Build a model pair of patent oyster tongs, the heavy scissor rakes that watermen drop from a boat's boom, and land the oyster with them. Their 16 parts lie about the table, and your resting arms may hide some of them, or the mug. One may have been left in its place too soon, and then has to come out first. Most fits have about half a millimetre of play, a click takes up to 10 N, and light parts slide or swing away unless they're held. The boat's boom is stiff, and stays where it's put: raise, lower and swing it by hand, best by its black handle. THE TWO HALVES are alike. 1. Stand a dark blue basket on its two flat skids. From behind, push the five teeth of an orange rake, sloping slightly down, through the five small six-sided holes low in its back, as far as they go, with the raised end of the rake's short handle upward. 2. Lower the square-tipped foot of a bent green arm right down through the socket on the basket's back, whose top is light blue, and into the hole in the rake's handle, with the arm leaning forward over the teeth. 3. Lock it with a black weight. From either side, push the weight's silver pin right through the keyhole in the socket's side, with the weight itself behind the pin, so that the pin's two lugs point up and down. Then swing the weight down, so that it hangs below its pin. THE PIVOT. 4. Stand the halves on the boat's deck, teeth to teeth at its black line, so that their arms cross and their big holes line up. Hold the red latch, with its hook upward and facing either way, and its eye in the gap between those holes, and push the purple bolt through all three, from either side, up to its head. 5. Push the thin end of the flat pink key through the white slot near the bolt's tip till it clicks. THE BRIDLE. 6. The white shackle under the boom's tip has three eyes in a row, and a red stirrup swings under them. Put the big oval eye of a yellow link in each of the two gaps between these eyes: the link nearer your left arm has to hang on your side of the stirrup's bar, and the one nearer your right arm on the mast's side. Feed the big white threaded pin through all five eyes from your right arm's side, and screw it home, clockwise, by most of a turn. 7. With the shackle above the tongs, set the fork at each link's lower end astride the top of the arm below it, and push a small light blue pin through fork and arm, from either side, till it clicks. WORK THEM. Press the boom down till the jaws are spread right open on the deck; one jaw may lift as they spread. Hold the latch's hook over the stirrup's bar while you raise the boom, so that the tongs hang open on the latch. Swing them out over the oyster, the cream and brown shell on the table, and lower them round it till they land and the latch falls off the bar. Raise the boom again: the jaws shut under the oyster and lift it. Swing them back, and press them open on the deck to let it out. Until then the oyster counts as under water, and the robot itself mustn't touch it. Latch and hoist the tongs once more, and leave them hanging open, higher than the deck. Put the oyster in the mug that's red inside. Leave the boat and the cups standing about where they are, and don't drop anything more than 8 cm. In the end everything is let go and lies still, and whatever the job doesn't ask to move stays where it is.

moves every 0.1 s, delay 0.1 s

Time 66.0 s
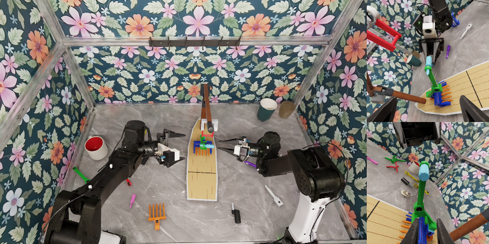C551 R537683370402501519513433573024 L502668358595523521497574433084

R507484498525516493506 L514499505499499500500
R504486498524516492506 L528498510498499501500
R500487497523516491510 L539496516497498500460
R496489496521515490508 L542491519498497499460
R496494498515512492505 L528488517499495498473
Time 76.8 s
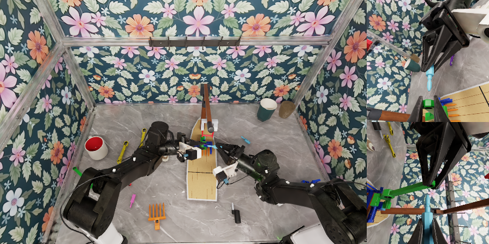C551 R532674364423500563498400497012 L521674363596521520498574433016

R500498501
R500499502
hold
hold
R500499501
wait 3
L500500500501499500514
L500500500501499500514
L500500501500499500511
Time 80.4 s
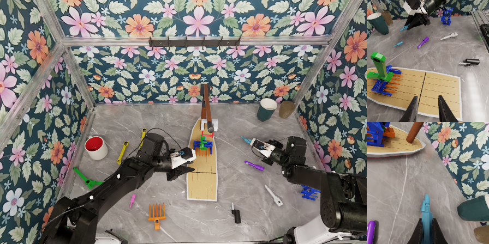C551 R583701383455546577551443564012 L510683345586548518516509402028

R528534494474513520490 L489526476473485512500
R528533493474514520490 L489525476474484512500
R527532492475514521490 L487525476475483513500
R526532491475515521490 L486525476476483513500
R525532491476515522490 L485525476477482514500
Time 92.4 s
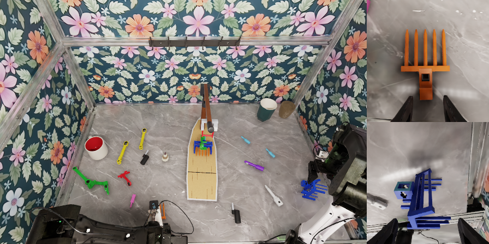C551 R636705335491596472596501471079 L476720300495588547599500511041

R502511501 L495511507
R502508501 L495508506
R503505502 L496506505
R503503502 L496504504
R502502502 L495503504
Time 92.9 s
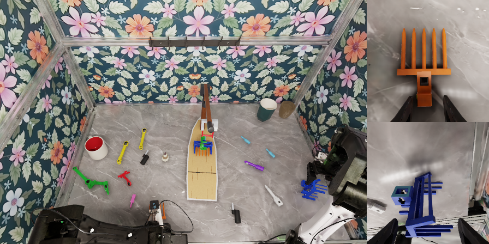C551 R636707335491596473596501471079 L477723301495588547599500511041

R502502501 L494503504502499502500
R502502501 L493503504502499502500
R502502501 L494502504
L496501503
L499500503
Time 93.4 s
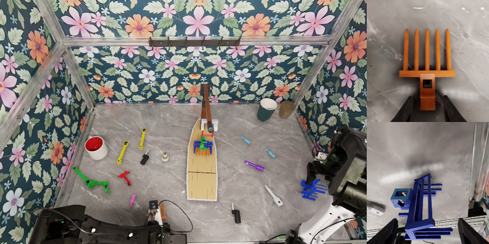C551 R636708336492596474596500471079 L475723301494588548599501511041

hold
hold
hold
hold
hold
R500499499499500501464 L499500500500500500466
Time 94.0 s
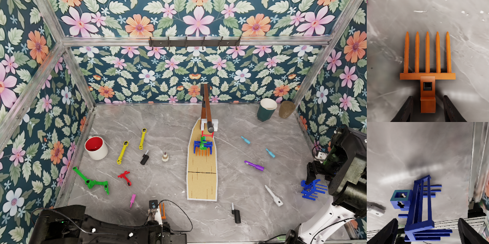C551 R636708336492596474596500471079 L475723302494587549599501511041

R500499499499500501464 L500500499500500500466
R500499499499500501480 L500500499500500500482
R499499500499500501490 L500500499500500500491
R499499500500500501490 L500500500500500500491
R500499499499500501490 L500500500500500500491
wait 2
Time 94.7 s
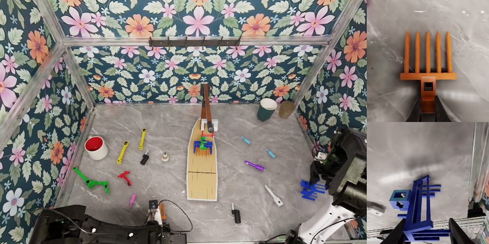C551 R636708336492596474596500472055 L475723302494587549599501511018

hold
hold
hold
hold
hold
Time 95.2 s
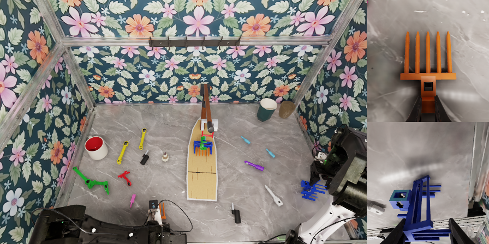C551 R636708335492596473596501472055 L475723302494587549599501511018

hold
R500491501
R500482501
R498479501502500500490
R495482500
R484485503506496501490
R476484510512494502490
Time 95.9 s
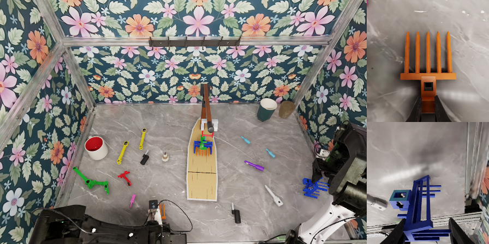C551 R637704336492596473596501472055 L475723302494587549599501511018

R465482517519490503490
R457482523523488504490
R467488520519490503490
R467491522520490504490
R464493523521489505490
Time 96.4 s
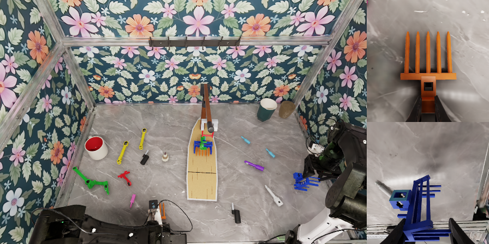C551 R626698340490599488598508483055 L475723302494587549599501511018

R469495520518491505490
R465491522520489505490
R463490524522488506490
R469493519518490505490
R464491520521488507490
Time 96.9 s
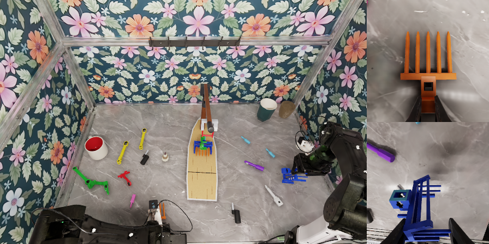C551 R614697345485599503599516497055 L475723302494587549599501511018

R462492522523488507490
R452492522525484509490
R448490523526483510490
R449489524527482511490
R449490523527482512490
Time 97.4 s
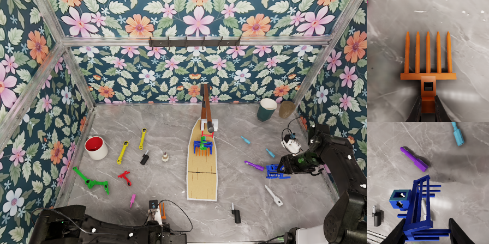C551 R601696348475595517596522515055 L475723302494587549599501511018

R448490521527481512490
R447490520527481513490
R447489518527481513490
R447488516527481514490
R447488514527480514490
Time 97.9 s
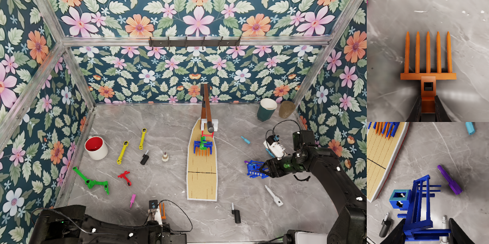C551 R581697350457585530586529542055 L475723302494587549599501511018

R447487513527479515490
R447488511527479515490
R447487509527479515490
R447487506527478516490
R448485505527478517490
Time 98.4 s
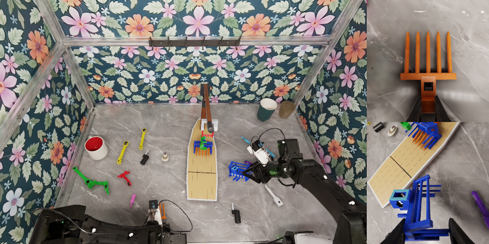C551 R565700350440573532571530564055 L475723302494587549599501511018

R449486503527478517490
R449488501526477517490
R450492497525477517490
R452492495525477518490
R454491492525476518490
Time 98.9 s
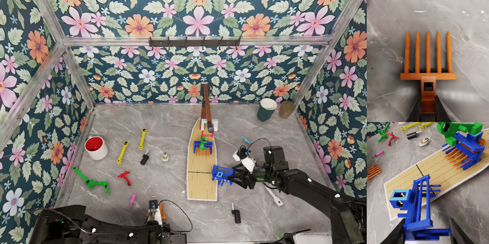C551 R547704347421556527546525585055 L475723302494587549599501511018

R455490491526476519490
R458488490525477518490
R463489488524479517490
R474486491519485514490
R478487491517486512490
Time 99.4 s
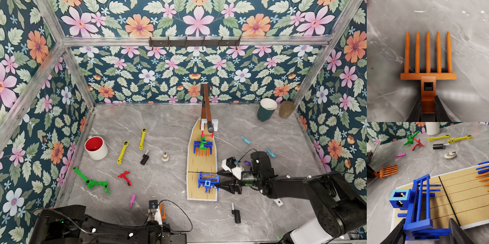C551 R533708344409539514522515596055 L475723302494587549599501511018

R481488490516487511490
R483489490513489510490
R487492491511491509490
R491493492510493507490
R492495492509494506490
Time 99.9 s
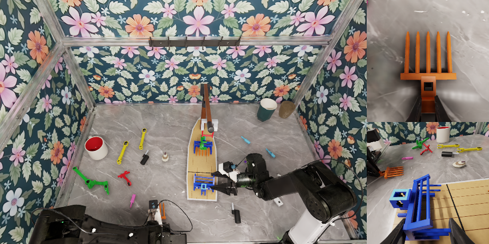C551 R529709342406532509512508599055 L475723302494587549599501511018

R493496492508494506490
R494499492507495505490
R495501491505495504490
R496502491504496503490
R497501491503497503490
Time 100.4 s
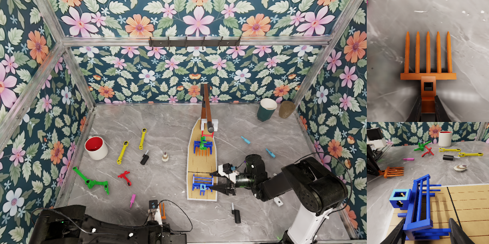C551 R528710343404529508509503600055 L475723302494587549599501511018

R497500491502497502490
R497500490
R498500490
R498500491
R498500492
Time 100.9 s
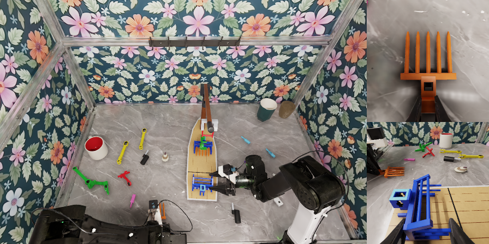C551 R527711342404527507508501600055 L475723302494587549599501511018

R498500494
R499500495
R499500497
hold
hold
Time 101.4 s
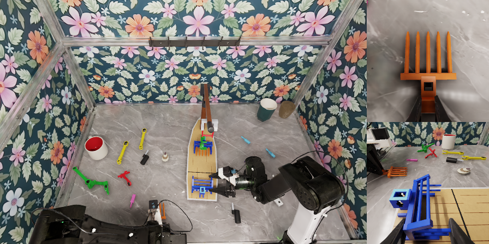C551 R527710341404527506506500600055 L475723302494587549599501511018

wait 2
L500487500
L500475500
L501468500
L502467500
L499476499
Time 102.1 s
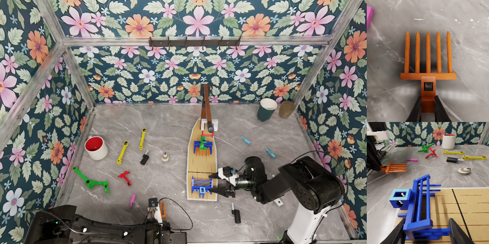C551 R527711340404527506506501600055 L476718302495587549599499511018

L498483498
L510486494499502502490
L522487491498503501490
L536488490498504500490
L542490490497504499490
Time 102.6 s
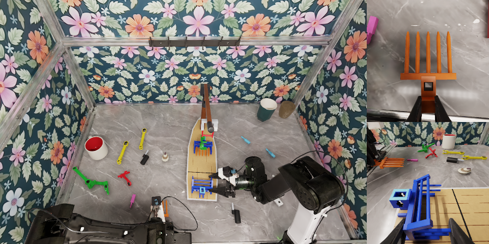C551 R527711340404527506506501600055 L480712301494587549600502509018

L544491490496504499490
L547492494495505498490
L549493496495506498490
L549494498495507498490
L546495502495507498490
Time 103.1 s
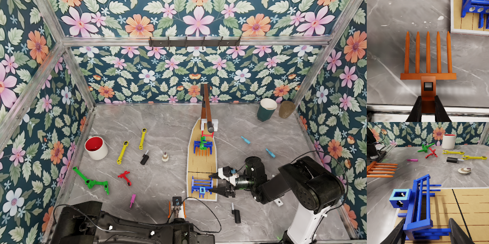C551 R527711340404527506506501600055 L497709300496587549600503503018

L541496505495506498490
L535497506495505498490
L530498504495505498490
L522498501496504499490
L520498501496504498490
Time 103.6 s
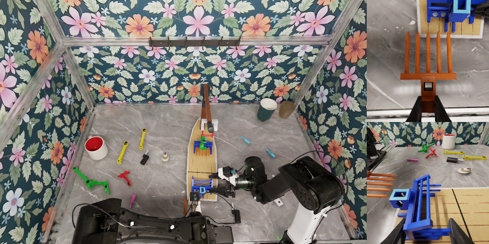C551 R527711340404527506506501600055 L508708302498588547600503498018

L518498501496503498490
L518499502496502498490
L517499502496502498490
L517499501496502498490
L516499501496502498490
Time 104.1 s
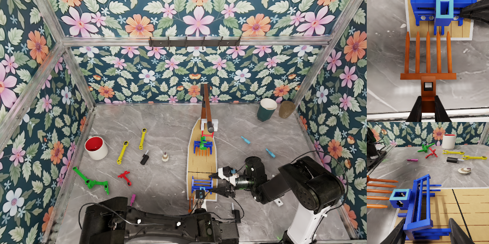C551 R527711340404527506506501600055 L513708304499589546600504495018

L517498501497502497490
L514499500497502497490
L512499500497502497490
L510499499497501498490
L510498499497501498490
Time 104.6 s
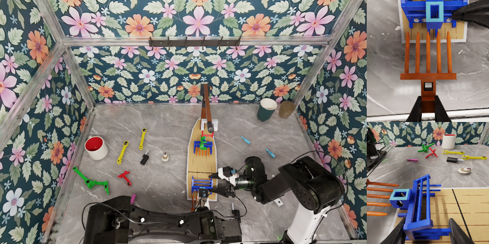C551 R527711340404527506506501600055 L515708305500589545600504493018

L509498498497500498490
L508499498497500498490
L506499498497500498490
L503500499
L502500499
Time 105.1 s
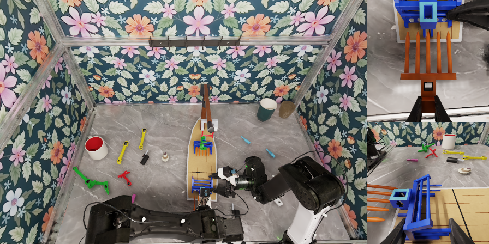C551 R527711340404527506506501600055 L517708305501590543600502493018

L502500499
hold
hold
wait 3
L500504504
L499508508
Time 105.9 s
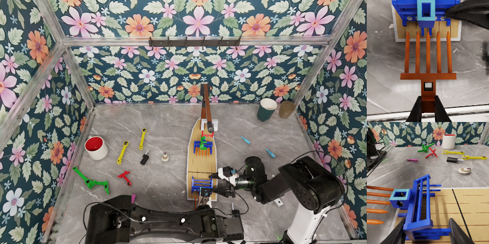C551 R527711340404527506506501600055 L518708305502591542600501493018

L499508507
L497510508500500502490
L495512508500500503490
L493512507500500503490
L493511507500500503490
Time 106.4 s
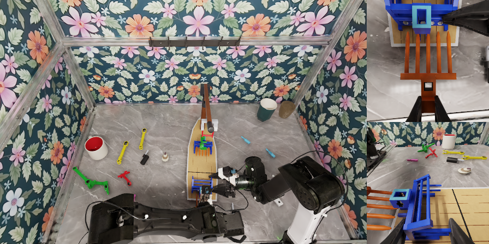C551 R527711340404527506506501600055 L519709307503590542600500493018

L494510506
L494509505
L494509506
L494509506
L493509506
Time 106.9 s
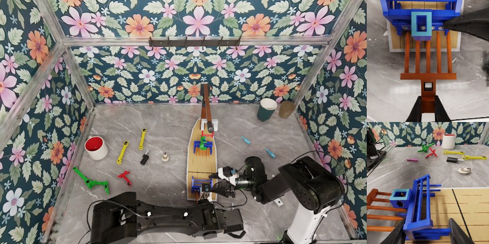C551 R527711340404527506506501600055 L519711310503590543600500494018

L493508503
L493507501
L493507500
L493507499
L493507499
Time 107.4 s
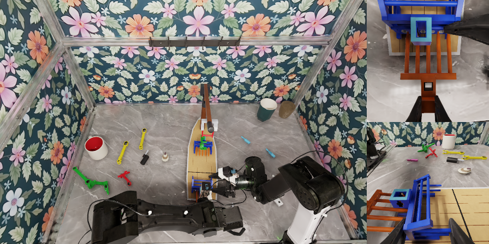C551 R527711340404527506506501600055 L519711311503590543600500493018

L493506500
L496503500
L498501500
hold
hold
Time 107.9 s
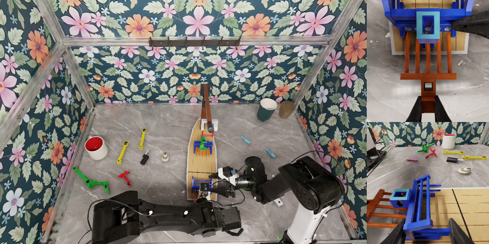C551 R527711340404527506506501600055 L518713311501591542600502493018

L500500501
L500500502
L500501504
L500501505
L501501505
L501501504
L501501504
L501501504
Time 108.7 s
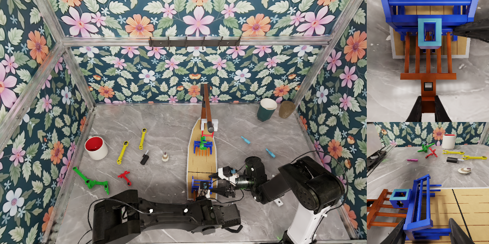C551 R527711340404527506506501600055 L517713313501591542600502493018

L502501504
L501501504
L501501505
L501500505
L501500504
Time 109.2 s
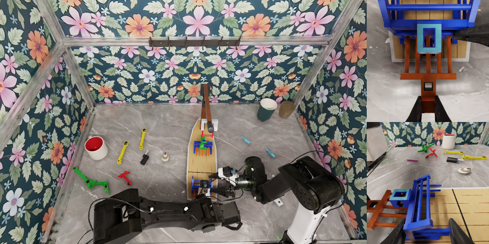C551 R527711340404527506506501600055 L518714314501591542600502493018

L501500502
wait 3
L501500506
L501501510
L501502514
L502502515
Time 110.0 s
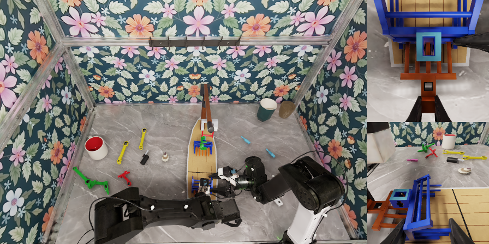C551 R527711340404527506506501600055 L518714316501591542600502493018

L502502514
L501502514
L501501509
L501501508
L501501507
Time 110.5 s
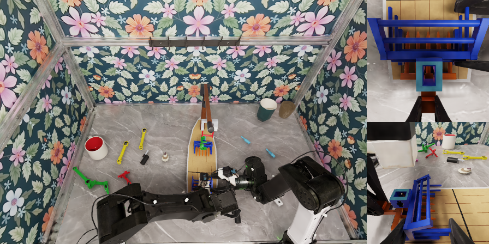C551 R527711340404527506506501600055 L518715322501590543600502493018

L501501508
L501501508
L501501508
L501501508
L501501506
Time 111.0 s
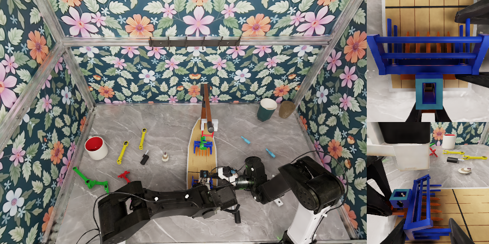C551 R527711340404527506506501600055 L518716325501590543600502493018

L501500503
hold
hold
hold
hold
hold
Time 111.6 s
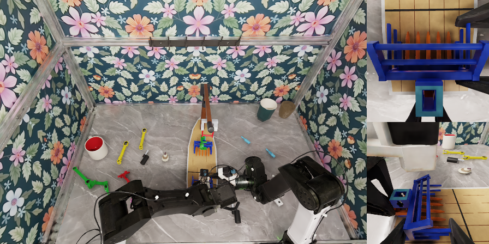C551 R527711340404527506506501600055 L519716326501590543600502493018

hold
hold
hold
L501500501500500499514
L501501501500500499510
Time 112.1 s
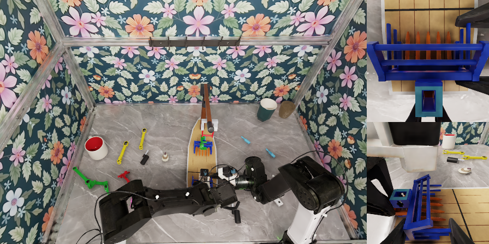C551 R527711340404527506506501600055 L519716326501591542600502493019

L501500501500500499507
L502498498
L502497497
L502497497
L501498498
L500498499
L499486494
L499474489
L499469488
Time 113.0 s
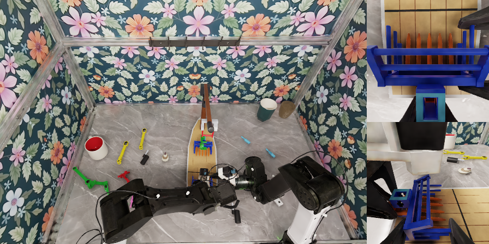C551 R527711340404527506506501600055 L518716326500591542600503493028

L500467490
L486471494500495500500
L473474496500492501500
L461474498500489502500
L455475500500488502500
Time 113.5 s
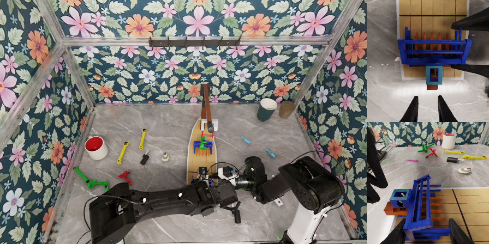C551 R527711340404527506506501600055 L516706323501591542600501495028

L448480501500487503500
L458489501499489504500
L458491502500490504500
L456491504500489504500
L449490505500488504500
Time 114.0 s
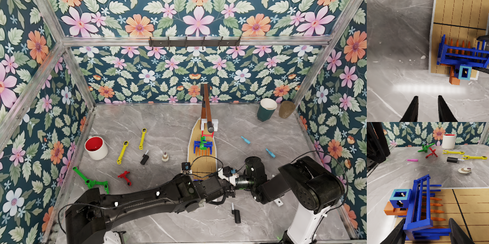C551 R527711340404527506506501600055 L502698323497591541600500508028

L459490503500490503500
L460492503500491503500
L457494503500491504500
L449495505499489504500
L460495503500492504500
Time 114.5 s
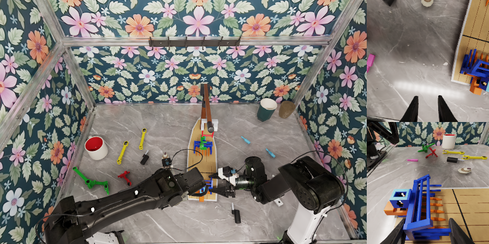C551 R527711340404527506506501600055 L487695326491591540598500521028

L461496503499494504500
L459499504499494504500
L451499506499492504500
L463499502499495504500
L465500502498496504509
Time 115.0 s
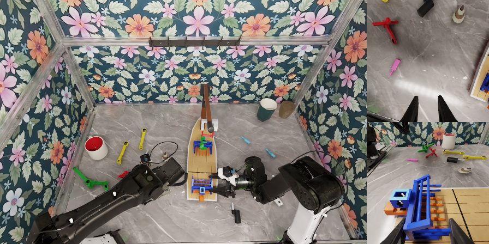C551 R527711340404527506506501600055 L472693329486591540594500534028

L463503503498496504509
L454504506498493503505
L466502504499496502500
L469503505499497502500
L468505507499497502500
